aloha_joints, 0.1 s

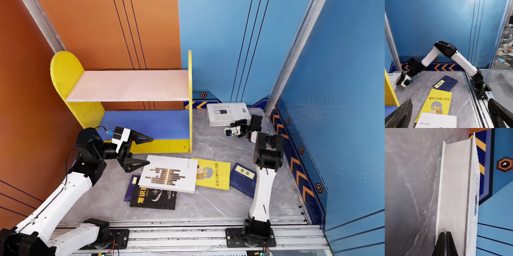R joints -12 140 92 11 -41 -104, 605 -320 30, 74 51 -44, 46 10 88, 4. L joints -12 63 47 17 78 -3, 219 90 341, 1 -100 -1, -100 -1 2, 95. Camera -128 -65 873, 64 0 -77, -1 -100 0
[-0.205, 1.092, 0.813, 0.302, 1.361, -0.052, 1.00, -0.207, 2.445, 1.613, 0.199, -0.709, -1.823, 0.04]

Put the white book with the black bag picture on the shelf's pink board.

[-0.205, 1.092, 0.813, 0.302, 1.361, -0.052, 1.00, -0.203, 2.462, 1.647, 0.187, -0.705, -1.818, 0.03]
